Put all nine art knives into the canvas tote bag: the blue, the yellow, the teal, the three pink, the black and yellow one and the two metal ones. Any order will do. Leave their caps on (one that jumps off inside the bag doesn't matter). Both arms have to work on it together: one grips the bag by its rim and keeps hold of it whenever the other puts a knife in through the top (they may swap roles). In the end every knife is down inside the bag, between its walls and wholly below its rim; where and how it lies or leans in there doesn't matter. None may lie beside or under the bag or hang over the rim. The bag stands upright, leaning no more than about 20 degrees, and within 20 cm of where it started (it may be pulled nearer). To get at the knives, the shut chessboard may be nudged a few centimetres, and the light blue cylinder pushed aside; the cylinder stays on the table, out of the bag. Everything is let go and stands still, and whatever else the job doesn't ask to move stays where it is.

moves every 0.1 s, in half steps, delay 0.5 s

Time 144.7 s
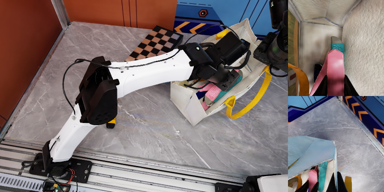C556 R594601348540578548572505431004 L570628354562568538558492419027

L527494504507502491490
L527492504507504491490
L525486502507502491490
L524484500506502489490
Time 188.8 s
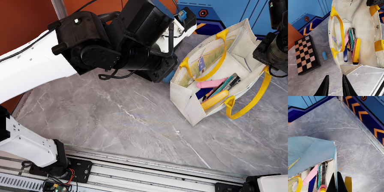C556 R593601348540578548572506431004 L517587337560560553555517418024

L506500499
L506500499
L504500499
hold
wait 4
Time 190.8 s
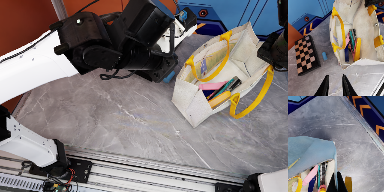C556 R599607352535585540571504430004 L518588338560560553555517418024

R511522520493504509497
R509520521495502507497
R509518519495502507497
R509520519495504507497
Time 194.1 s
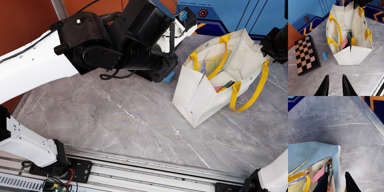C556 R606614365524590536568511427031 L518588338560560553555517418024

R492520489484494527500
R486510500488494538500
R478490514505496532500
R468478517520496521500
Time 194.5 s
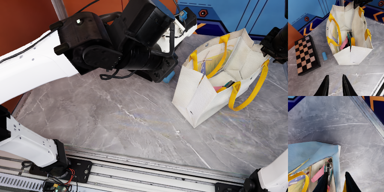C556 R606614364524591535569509428031 L518588338560560553555517418024

R463452508526498512500
R468426503533502505500
R464396488541506501500
R457384471545508501500
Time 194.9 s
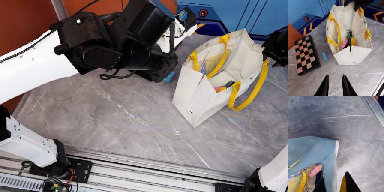C556 R607618363514595528568511428031 L518588338560560553555517418024

R455398461539508502500
R461414462535506502500
R474450480523506502500
R487478492512504502500
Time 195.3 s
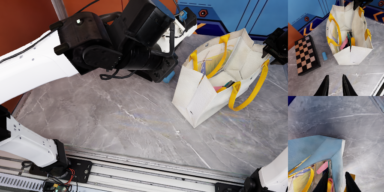C556 R604614364509593536567521429031 L518588338560560553555517418024

R492492503506502501500
R495494505
R495492505
R495494505
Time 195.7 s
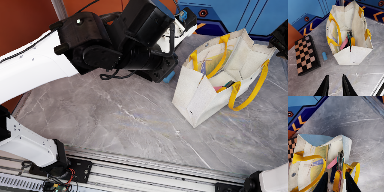C556 R598599357510585552566534432031 L518588338560560553555517418024

R494494503
R496494501
R498494498
R500494498
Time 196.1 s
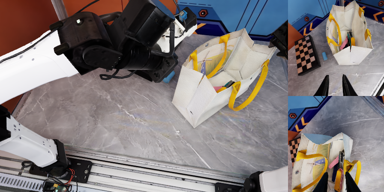C556 R598598357510584554565535432031 L518588338560560553555517418024

R500494498
R499496496
hold
hold
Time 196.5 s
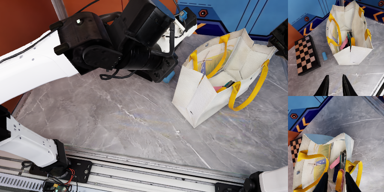C556 R597598358510583555565536433031 L518588338560560553555517418024

hold
hold
hold
hold
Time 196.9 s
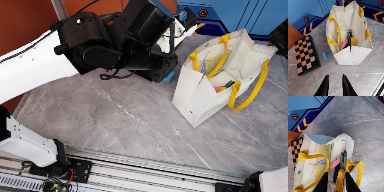C556 R597597357511583555564537433031 L518588338560560553555517418024

hold
hold
hold
hold
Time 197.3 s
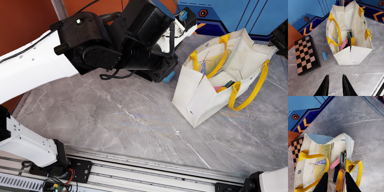C556 R597597357511582556565537433031 L518588338560560553555517418024

hold
hold
hold
hold
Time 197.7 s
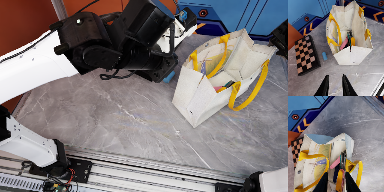C556 R597597357511582556565537433031 L518588338560560553555517418024

hold
hold
hold
hold
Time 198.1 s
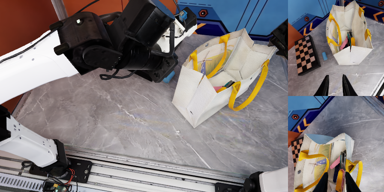C556 R597597357511582556565537433031 L518588338560560553555517418024

done
